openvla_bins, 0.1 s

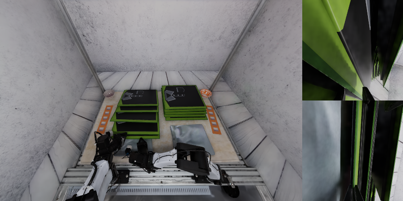R -74 289 752, -21 -46 86, -4 -88 -48, 4. L -192 258 756, 44 -29 85, 21 -89 -41, 21. Camera 801, -1 -66 -75

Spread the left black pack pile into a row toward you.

128 128 128 128 128 128 0 128 128 128 128 128 128 59
